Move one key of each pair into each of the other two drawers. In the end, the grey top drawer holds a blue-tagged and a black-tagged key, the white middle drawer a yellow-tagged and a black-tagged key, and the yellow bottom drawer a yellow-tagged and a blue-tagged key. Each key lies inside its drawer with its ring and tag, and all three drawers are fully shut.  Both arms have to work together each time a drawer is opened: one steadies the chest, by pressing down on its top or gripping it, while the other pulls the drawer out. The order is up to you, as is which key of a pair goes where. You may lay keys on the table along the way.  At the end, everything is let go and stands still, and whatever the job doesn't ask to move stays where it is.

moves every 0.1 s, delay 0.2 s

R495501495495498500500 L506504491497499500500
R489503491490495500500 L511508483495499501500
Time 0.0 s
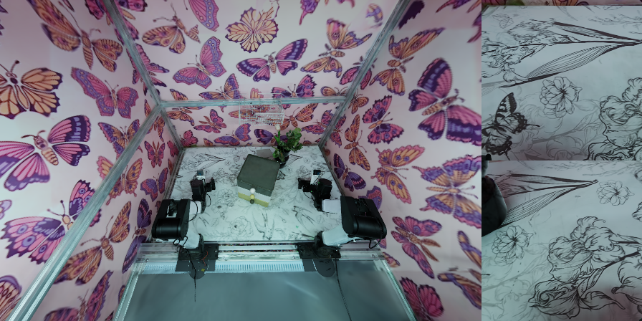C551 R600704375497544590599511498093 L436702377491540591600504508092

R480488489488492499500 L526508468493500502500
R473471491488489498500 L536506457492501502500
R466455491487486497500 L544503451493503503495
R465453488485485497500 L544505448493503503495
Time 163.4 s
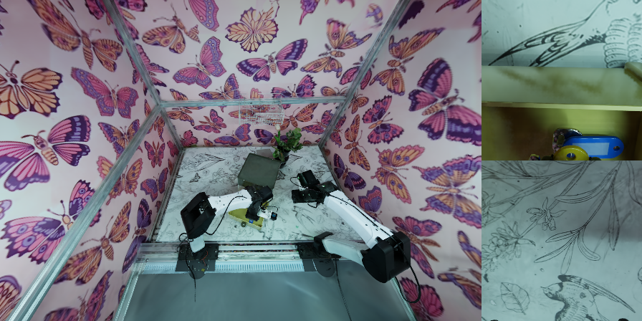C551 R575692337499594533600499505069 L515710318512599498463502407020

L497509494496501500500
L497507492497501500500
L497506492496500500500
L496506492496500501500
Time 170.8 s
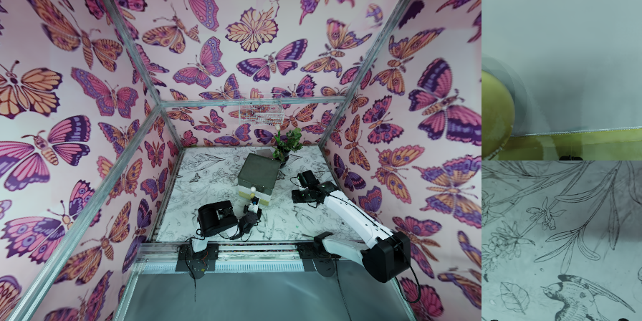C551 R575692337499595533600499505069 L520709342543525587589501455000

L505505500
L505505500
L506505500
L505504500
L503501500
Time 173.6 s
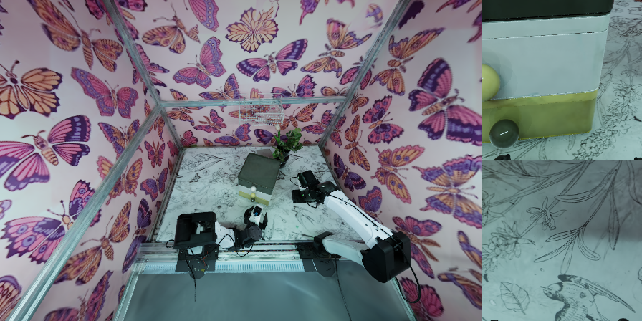C551 R575692337499595533600499505069 L521698324545525586589501454070

hold
hold
hold
hold
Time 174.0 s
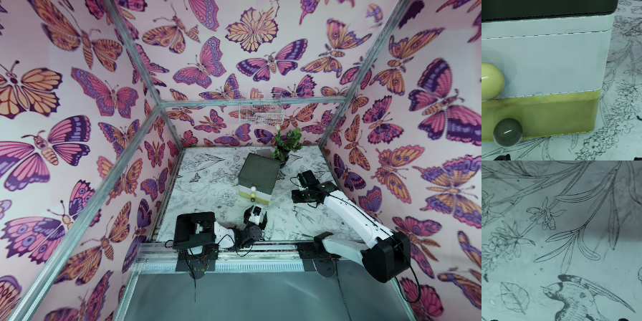C551 R575692337499595533600499505069 L521698324544525586589502454070

hold
hold
hold
hold
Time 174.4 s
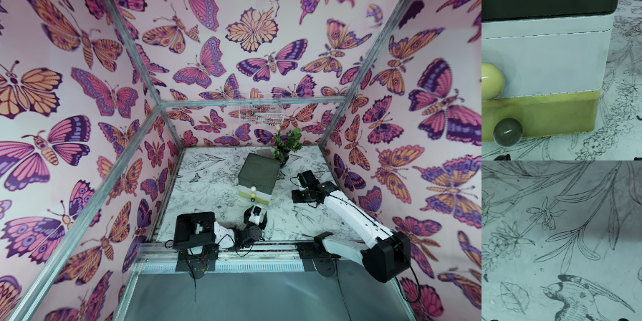C551 R575692337499595533600499505069 L521698324544525586589502454070

hold
hold
hold
hold
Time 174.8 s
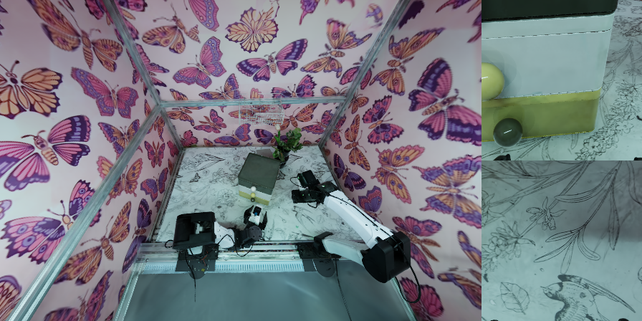C551 R575692337499595533600499505069 L521698324544525586589502454070

hold
hold
hold
hold
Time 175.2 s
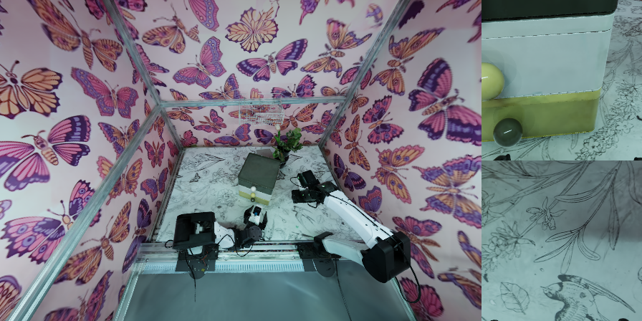C551 R575692337499595533600499505069 L521698324544525586589502454070

done
